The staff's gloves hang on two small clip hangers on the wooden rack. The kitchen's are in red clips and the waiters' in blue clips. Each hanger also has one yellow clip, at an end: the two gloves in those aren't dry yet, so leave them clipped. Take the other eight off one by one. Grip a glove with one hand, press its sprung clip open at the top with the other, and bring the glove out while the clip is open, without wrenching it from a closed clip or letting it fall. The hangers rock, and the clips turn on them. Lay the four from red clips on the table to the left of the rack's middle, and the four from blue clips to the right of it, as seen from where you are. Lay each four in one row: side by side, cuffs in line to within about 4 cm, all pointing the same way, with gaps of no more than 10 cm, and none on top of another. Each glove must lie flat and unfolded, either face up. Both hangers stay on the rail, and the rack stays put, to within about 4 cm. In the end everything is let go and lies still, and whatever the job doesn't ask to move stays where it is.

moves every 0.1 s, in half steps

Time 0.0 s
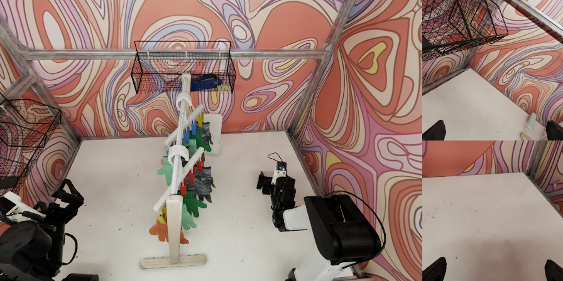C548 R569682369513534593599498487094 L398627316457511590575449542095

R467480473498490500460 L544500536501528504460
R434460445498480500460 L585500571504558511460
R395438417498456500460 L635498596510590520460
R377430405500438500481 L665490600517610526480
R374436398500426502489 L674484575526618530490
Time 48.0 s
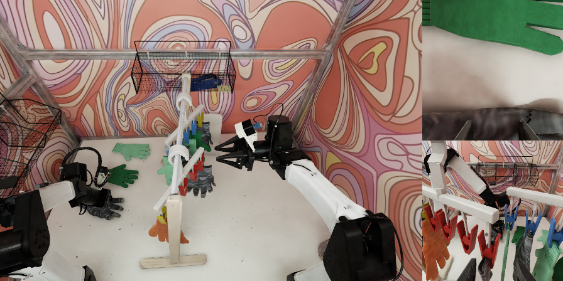C548 R506618343400503491491501600038 L397699346505593536599499489043

L494498507
L500500500500500500500
hold
hold
hold
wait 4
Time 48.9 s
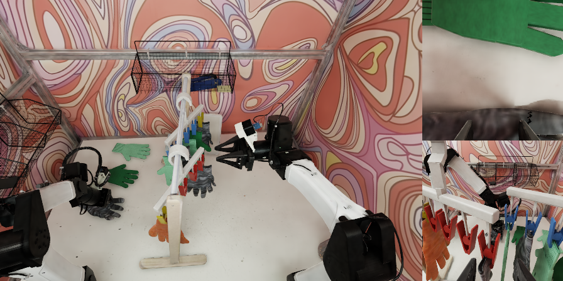C548 R506618343400503491491501600038 L397699346504593535600499490043

L502500509500494500500
L503500515500486500500
L500500518500482500500
L499496522500478500500
L499496524500478500500
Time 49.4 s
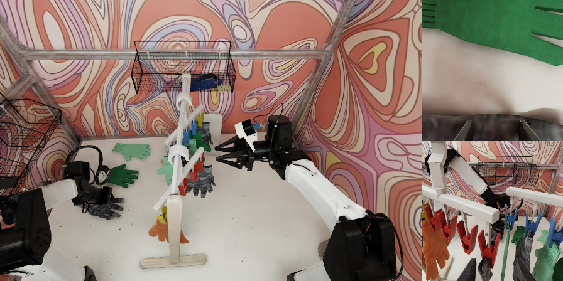C548 R506618343400503491491501600038 L397700348503594535600499496043

L499496524502476502500
L496494520502480502500
L495494515502484502500
L494492511502490502500
L494496511502492502500
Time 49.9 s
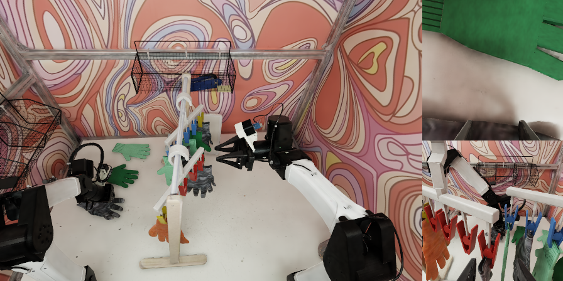C548 R506618343400503491491501600038 L398700350501594535600498504043

L496496509502494502500
L500500500500500500500
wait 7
L506470499504504501500
L517438497508508500500
L551406502531524496482
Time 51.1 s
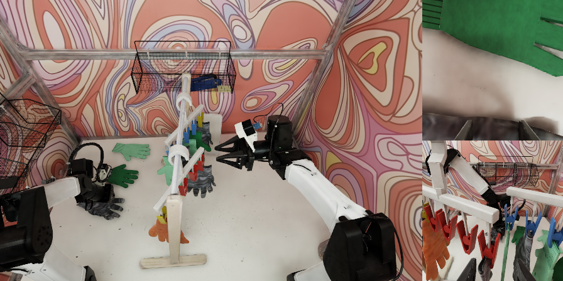C548 R506618343400503491491501600038 L398697349501593535600498503040

L583378513555540493482
L624378503575556485490
L646388496584566479500
L659394484588570471500
L663388481589572465500
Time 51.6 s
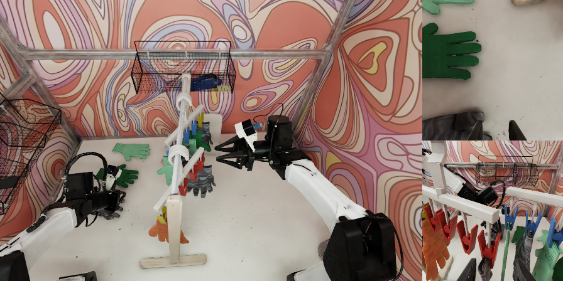C548 R506618343400503491491501600038 L421681344527572564595493468026

L665374475590576460500
L664362469589578457500
L656354465586582452500
L649348462580584451500
L638358467567578451500
